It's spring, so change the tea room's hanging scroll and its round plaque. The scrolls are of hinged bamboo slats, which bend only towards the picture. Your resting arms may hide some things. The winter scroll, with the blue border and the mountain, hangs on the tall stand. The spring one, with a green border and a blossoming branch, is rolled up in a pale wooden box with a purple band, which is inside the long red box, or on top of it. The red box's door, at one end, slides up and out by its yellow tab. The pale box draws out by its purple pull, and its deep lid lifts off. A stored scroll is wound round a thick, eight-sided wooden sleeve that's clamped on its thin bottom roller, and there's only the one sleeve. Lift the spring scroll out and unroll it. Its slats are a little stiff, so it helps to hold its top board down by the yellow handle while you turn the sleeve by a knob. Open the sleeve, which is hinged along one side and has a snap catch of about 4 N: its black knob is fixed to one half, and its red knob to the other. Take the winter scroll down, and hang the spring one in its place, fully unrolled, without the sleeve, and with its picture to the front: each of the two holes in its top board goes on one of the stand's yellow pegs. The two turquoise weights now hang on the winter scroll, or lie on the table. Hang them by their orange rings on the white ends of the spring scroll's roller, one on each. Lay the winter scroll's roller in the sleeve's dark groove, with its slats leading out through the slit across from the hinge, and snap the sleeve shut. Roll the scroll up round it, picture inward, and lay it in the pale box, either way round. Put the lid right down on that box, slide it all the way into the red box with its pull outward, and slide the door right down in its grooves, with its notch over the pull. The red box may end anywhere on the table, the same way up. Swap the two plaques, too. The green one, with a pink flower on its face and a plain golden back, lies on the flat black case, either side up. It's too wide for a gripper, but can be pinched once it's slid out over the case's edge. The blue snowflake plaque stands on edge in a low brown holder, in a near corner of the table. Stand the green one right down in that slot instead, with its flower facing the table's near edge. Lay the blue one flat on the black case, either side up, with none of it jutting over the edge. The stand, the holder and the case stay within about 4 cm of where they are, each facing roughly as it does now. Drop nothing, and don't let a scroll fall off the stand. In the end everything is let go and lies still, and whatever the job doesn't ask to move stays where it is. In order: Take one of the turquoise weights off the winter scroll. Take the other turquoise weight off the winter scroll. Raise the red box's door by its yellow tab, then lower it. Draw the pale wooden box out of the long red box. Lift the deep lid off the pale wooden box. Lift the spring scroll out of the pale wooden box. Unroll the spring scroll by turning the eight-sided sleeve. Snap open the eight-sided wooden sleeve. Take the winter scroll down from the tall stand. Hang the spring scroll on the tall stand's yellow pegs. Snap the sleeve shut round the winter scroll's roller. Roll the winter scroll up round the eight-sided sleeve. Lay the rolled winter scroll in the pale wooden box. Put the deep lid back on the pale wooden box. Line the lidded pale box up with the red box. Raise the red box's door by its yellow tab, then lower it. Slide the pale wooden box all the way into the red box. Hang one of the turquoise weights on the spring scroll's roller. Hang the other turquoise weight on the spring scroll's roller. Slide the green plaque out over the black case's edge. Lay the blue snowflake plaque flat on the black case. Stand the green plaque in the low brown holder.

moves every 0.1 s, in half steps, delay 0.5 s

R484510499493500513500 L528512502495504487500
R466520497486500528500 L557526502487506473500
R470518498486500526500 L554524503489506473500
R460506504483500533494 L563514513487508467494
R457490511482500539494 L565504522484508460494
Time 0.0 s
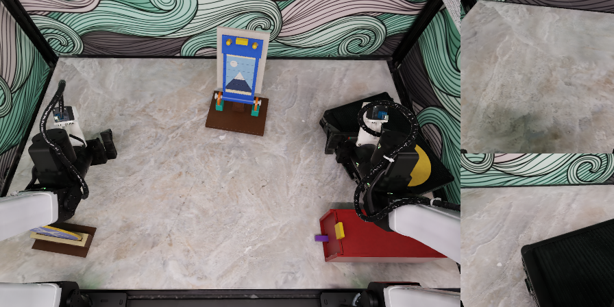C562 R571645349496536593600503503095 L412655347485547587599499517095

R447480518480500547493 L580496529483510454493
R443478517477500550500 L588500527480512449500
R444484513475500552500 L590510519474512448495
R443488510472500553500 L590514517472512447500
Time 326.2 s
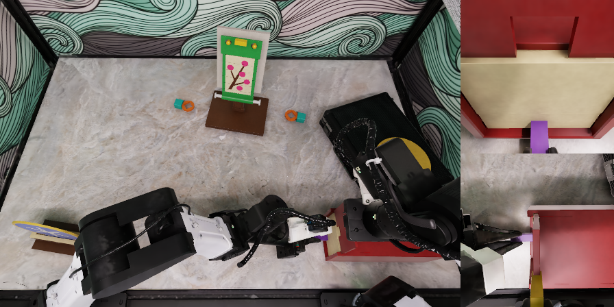C562 R558633287500597523600500500007 L554671286591541499499500400012

L508516502
L506514501
L506514501
L506514501
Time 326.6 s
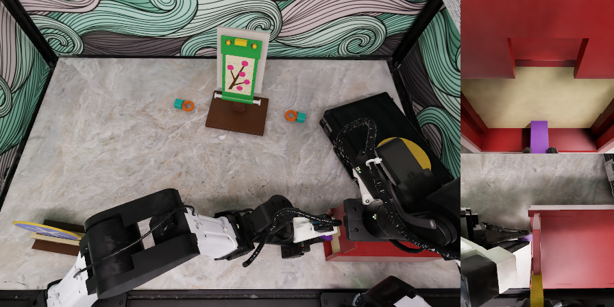C562 R558633287500597523600500500007 L556671286591541499500500400012

L506514501
L504514501
L502510498
L500510500
L500508500
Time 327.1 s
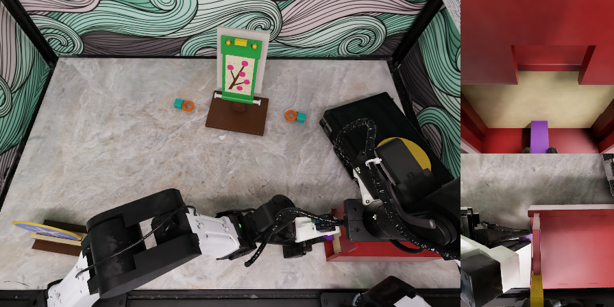C562 R558634287501597522600499500007 L557671286591542499500499400012

L500508500
L500508500
L498508500
R496500499 L498508500
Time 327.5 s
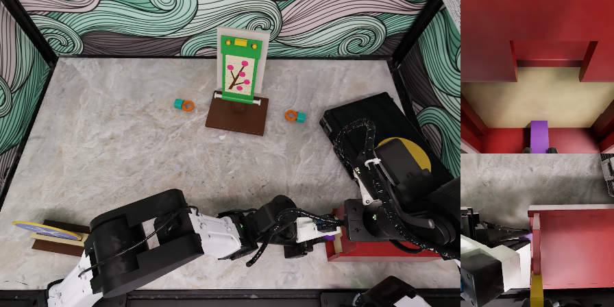C562 R559634287502597522600498500007 L558671286591542499500500400012

L498508500
R496500499 L498508500
R496500499 L498508500
R496500499 L498508500
R496500499 L498508500500500502524
R496500499 L498508500500500502524
R496500499 L494512499499500504514
R496500499 L483526494496502509500
R496500499 L481530494496502511500
L483530494496502511500
L455520493495502513500
L428506491497502514500
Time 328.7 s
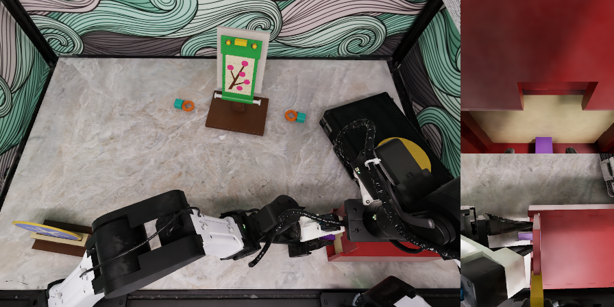C562 R559634287502597522600498500007 L560669287592538501501502400035

L431490490498502510500
L432456502500502508500
L435438509501502506500
L445434509
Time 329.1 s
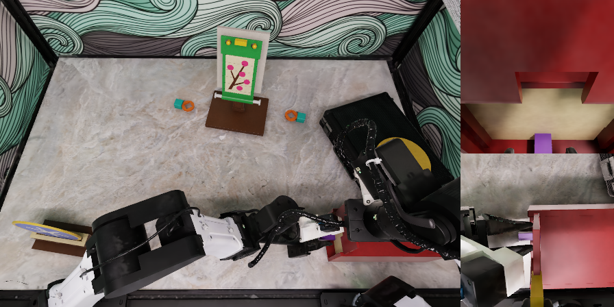C562 R559634287502597522600498500007 L558671287591541501501501400035

R497510504 L470440506
R498520508 L490464500502504498500
R499544506 L495484497
R499558504 L496482497
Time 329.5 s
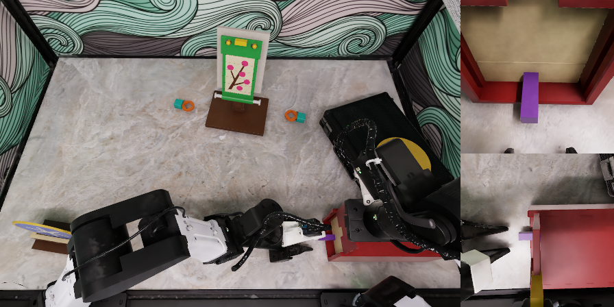C562 R559634287502597522600498500007 L545673285587549501501499400035

R500556502 L498478498503504496500
R501548504 L500474500503504495500
R503538505 L500474500503504495500
R503534505 L502476502
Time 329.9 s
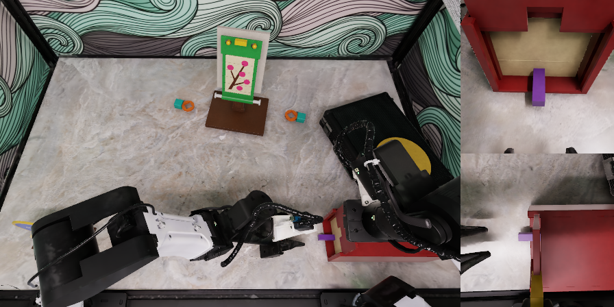C562 R559637287501598521600499500007 L542668286587550501502499400035

R503526505 L500486502
R505522505
R505514505
R507512506
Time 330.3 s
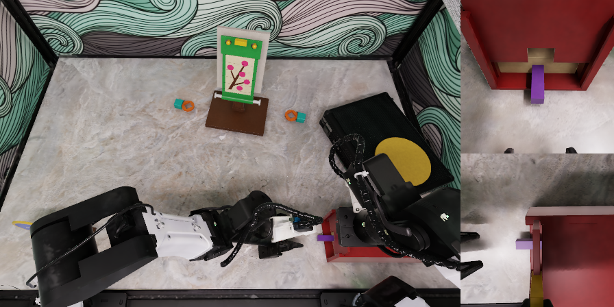C562 R558646287499598521600501501007 L542667286587549500500500400035

R507512506
R507516506
R507514506
R507510506
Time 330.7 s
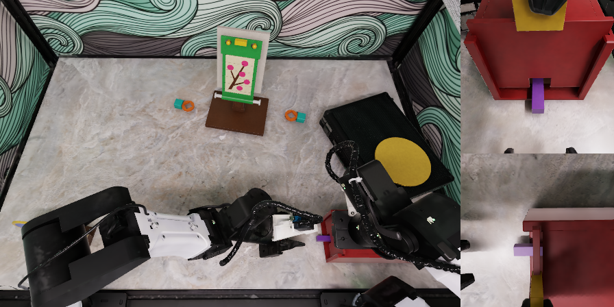C562 R558651287499598521600501500007 L542665286588548500499500400035

R507510508
R505506507
R504506509
R504506509
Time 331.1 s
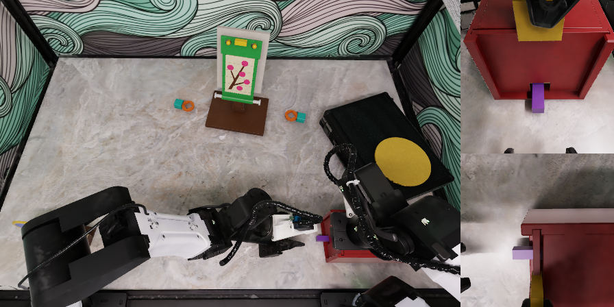C562 R558652287498598521600502501007 L542665286588548500500500400035

R505506507
R505506507
R504506509
R504506509
R504506509
R504506509
R505506507
R505506507
R505506507503500495523 L481504523497490504507
R504506509503500495523 L460506545495482505507
R509504508504500493518 L441508565494474507500
R523500509503502486500 L454498556495476505500
R525498507505502487500 L456494554495476505507
R525498505503502486500 L454492556494474507507
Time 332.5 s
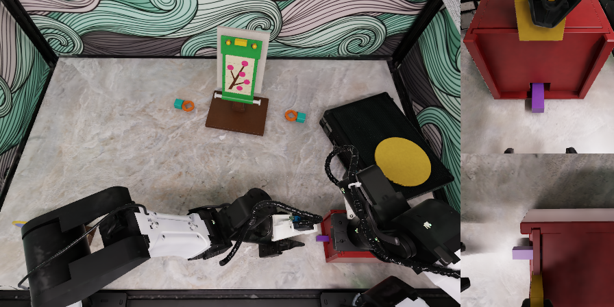C562 R557652286497598522600503501012 L541665286587549500500500400038

R523498505505502487500 L441496565492468509500
R520498502502502488500 L456498552494474507500
R514498501502500492500 L455500550494474509507
R509500498 L452502551492474509507
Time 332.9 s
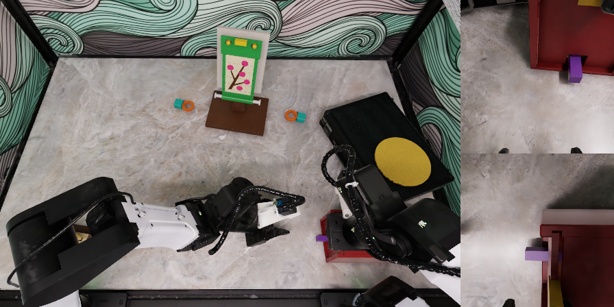C562 R555654287493598521600507502029 L533667294585552508510498401043

R504500499 L439500565492468511500
L452500551494474509500
R498480508 L453500549494474509508
R495462515502502500500 L449502551492474509508
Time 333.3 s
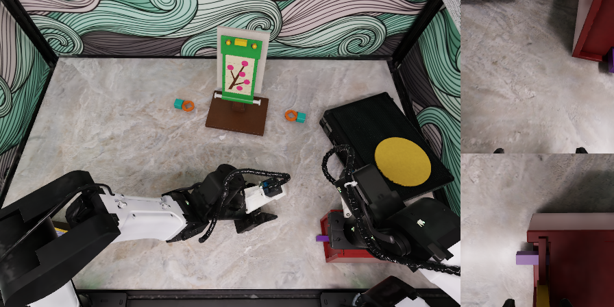C562 R557654288498597523600502501029 L526666304582555518524496403051

R493444525 L437500565492468511500
R491452523506502501500 L452498551494474507500
R489478543508504500513 L457494548494476507507
R487500561513506499513 L458492555494474507507
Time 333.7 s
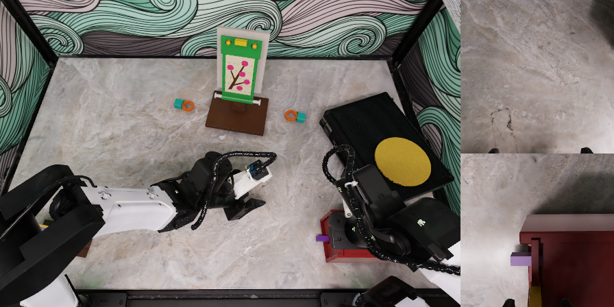C562 R558654287500597522600500501029 L518665313577558526536494407058

R480506584518508500507 L447488569494470509500
R479496579522506503500 L461484561497474505500
R475492591525506505512 L461482557497474505507
R475490599527508506512 L458486556494474507507
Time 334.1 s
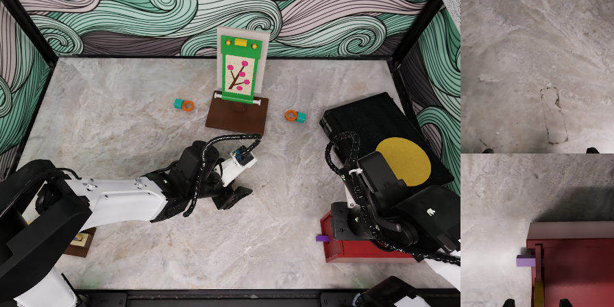C562 R558648291501597523600499500035 L509667320570563533548493413065

R472492613530510504506 L447486569494468509500
R476490595527508506500 L457486560496474507500
R473486599529508506511 L456490556496474507505
R474484605530508504511 L452494555494472509505
